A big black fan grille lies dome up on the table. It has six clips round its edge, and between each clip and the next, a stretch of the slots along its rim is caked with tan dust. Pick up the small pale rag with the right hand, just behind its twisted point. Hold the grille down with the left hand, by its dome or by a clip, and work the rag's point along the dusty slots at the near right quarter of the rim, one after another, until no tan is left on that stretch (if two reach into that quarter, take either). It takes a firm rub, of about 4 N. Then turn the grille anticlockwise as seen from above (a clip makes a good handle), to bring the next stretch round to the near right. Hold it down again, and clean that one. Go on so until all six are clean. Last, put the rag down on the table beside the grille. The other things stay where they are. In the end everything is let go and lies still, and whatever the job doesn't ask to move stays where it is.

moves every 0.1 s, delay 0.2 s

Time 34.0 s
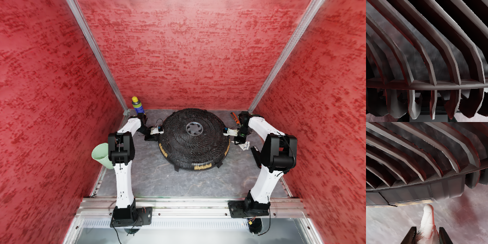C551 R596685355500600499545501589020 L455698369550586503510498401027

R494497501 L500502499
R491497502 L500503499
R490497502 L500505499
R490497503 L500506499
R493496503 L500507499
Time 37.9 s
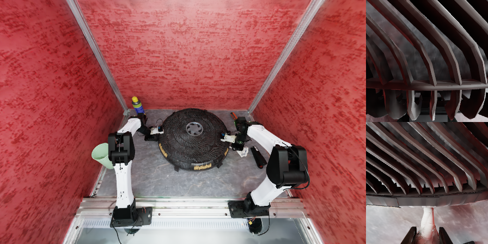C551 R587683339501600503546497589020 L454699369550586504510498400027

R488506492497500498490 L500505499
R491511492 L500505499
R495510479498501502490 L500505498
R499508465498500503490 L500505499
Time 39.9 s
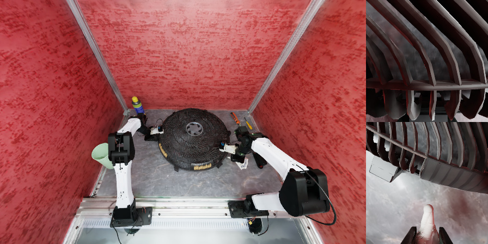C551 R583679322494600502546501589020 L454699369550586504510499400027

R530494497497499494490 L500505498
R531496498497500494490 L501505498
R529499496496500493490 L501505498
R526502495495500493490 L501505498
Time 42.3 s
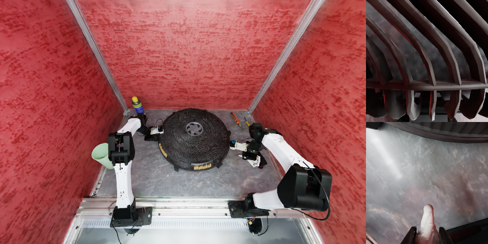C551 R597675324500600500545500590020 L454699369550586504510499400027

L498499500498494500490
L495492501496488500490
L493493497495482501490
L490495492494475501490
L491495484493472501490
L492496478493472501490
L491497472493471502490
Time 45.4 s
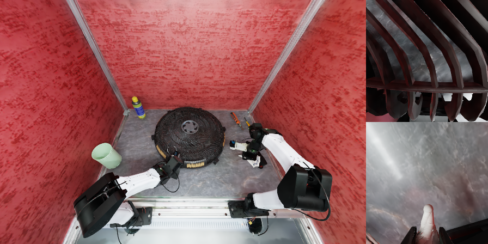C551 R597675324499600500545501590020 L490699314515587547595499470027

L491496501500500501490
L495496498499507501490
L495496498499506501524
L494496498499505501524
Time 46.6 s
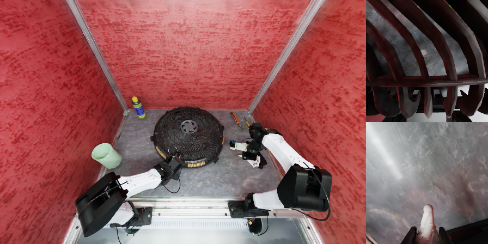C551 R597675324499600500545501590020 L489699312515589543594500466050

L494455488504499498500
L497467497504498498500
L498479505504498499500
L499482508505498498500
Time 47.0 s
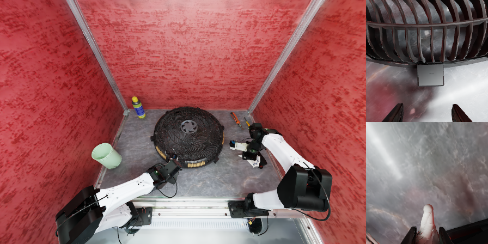C551 R597675324499600500545501590020 L486691305515590541594500465050

L502480511506498497500
L504480512507498496500
L505481511507499496500
L503485509506499497500
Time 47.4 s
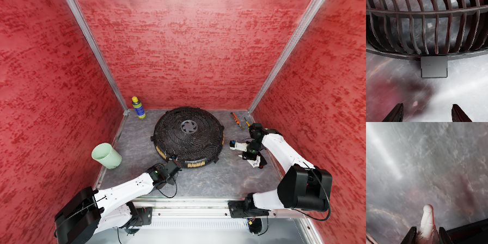C551 R597675324499600500545501590020 L485690305514590541594501466050

L502491506504499498500
L501496504
L501498502
L501499502
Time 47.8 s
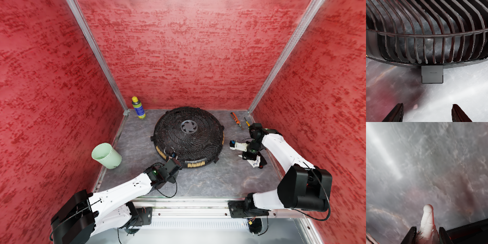C551 R597675324499600500545501590020 L486687307515588545594501466050

L501499502
hold
hold
hold
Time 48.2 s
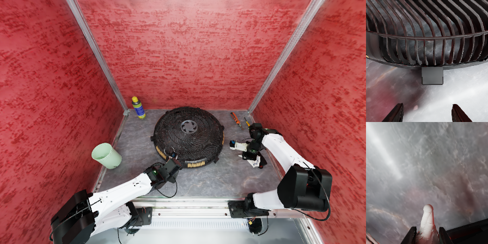C551 R597675324499600500545501590020 L486686307516588545594500467050

hold
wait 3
R500501507500499500490 L492498500500504500500
R500501514 L484495501500507500500
R499502527500496500490 L472494504499512500500
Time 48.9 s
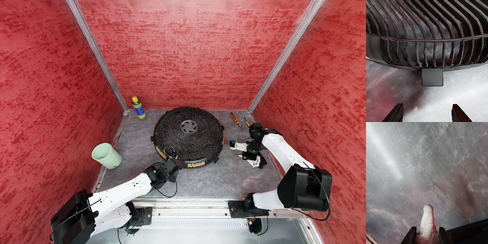C551 R597675324499600500545501590020 L486686308516587546594500467050

R499503539500495500490 L464499503497518502500
R499504545500493500490 L456505507495525504500
R498504546500492500490 L454508508495531504500
R497504546501492500490 L454509515495537503500
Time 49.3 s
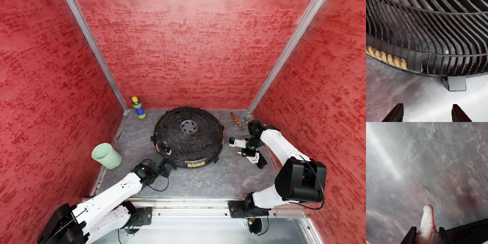C551 R598676332499600499543501590020 L474680315520585549593499463050

R496504544500492500490 L459506521495542501500
R496505542499491500490 L466504533496546499500
R496506542499491500490 L471501540498548497500
R495507541498491500490 L478502543499548496500
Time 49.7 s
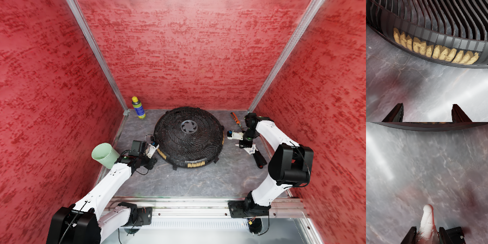C551 R598676347499600501537499593020 L452682327525589539583501444050

R495508540498492500490 L482504544499546495500
R492511539498492500490 L489506542498543494500
R491513536497492500490 L493509539497539494500
R486518533497493500490 L500511532495534493500
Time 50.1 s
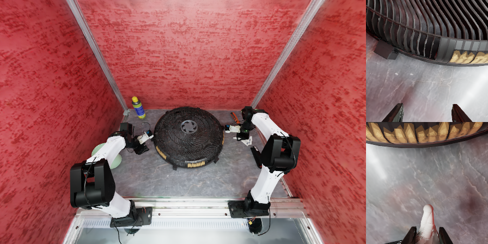C551 R598677361500600502531498595020 L440681349537589528556504417050

R483523531496495500490 L505513526494530493500
R486520519496496500490 L510515514492524492500
R491515509497498500490 L513516506491519492500
R497509500 L515514493490513492500
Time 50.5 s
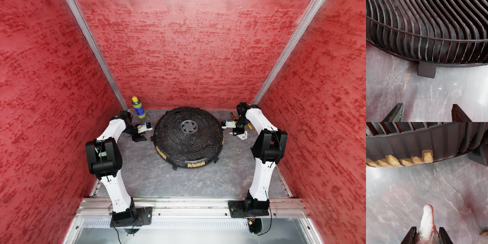C551 R594681372500600502526498597020 L436683367541589520530507405050

R499506500 L516512487491509491500
R498506501 L517510483491506491500
R499506501 L516509486492504492500
R499506501 L515509488493503492500
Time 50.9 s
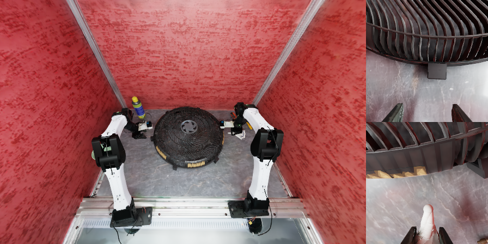C551 R593682372499600501525499597020 L436684368543589514522505402050

R499506501 L515509490494503492500
R499505502 L513508491494502493500
R499502502 L509506494496501495500
R499500502 L506502496498500497500
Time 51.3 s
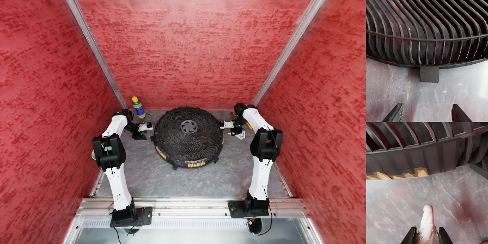C551 R593683371499600499525501597020 L438685366547588510520500402050

L503499499
hold
hold
hold
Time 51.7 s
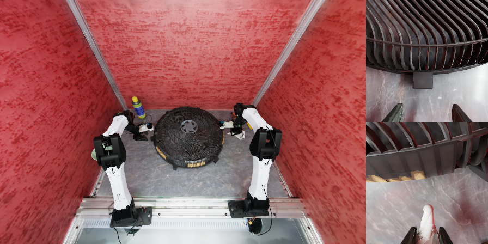C551 R593683372499600500525501597020 L439686365550586508520498402050

hold
R499500500 L506511503
R498500499 L512522507
R497500499 L511521508
R496501499 L511524510
R495502499 L508525509
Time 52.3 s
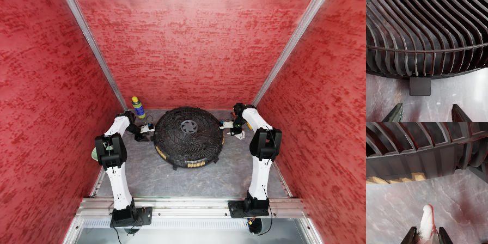C551 R593683372499600500525501597020 L443689365550586506518497402050

R496502499 L505522508
R496502498 L503520507
R495503498 L503518508
R494504498 L502515506500498501495
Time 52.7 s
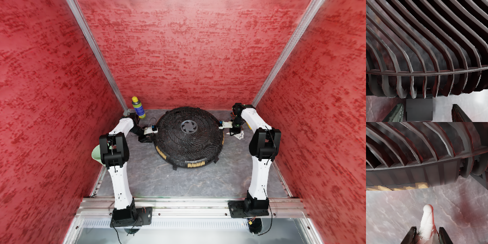C551 R591683372499600500524501597020 L446694366550586507518497402050

R493504497 L501512505500498501495
R495504498 L499510504500498501490
R498503498 L499510502499499501493
L500510501
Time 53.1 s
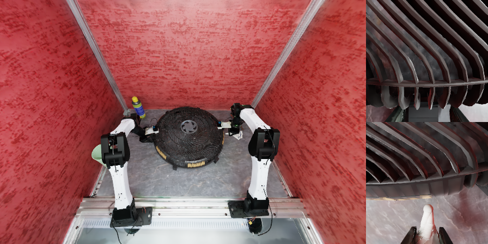C551 R589684372499600499524501597020 L446696367550586508519499402042

R501502499 L500509499
L500509500
L500508500
L501506500499500500472
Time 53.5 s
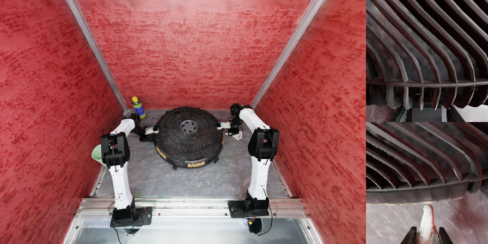C551 R589684372499600499524501597020 L446696368549587509520499402039

R501497501 L502503500500500500472
R501496501 L503500499500500499485
R501495501 L502499499500500499485
R501495500 L502499499500500499485
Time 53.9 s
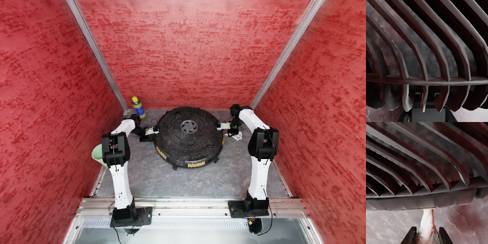C551 R589686371499600498525502597020 L445698368549587508520498402027

R498495500 L502501499
R495495501 L502503499
R492496501 L502504499
R489496501 L502505499
R488496501 L502507499
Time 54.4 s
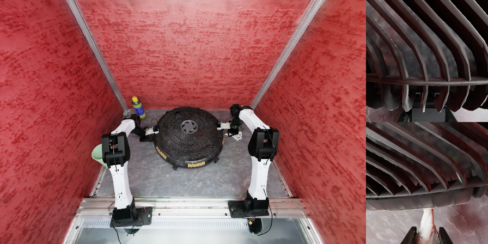C551 R588685371499600499525501597020 L446698368549587508520498402027

R490496501 L502507499
R492496501 L502507499
R492496501 L502507499
R493496501 L502507499
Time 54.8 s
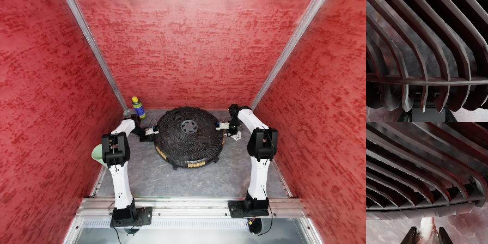C551 R587685371500600499526501597020 L446698368549587508520498402027

R493496501 L502507498
R493496501 L502507499
R493496501 L502507499
R493496501 L502507498
R493496501 L502507499
R493496501 L502507499
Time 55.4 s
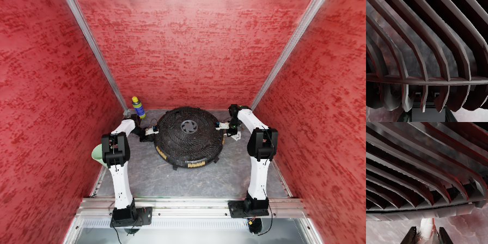C551 R587685371501600499526501597020 L446698368549587508520498402027

R493497501 L502507499
R494497501 L502507499
R494497501 L502507499
R494498501 L502507499
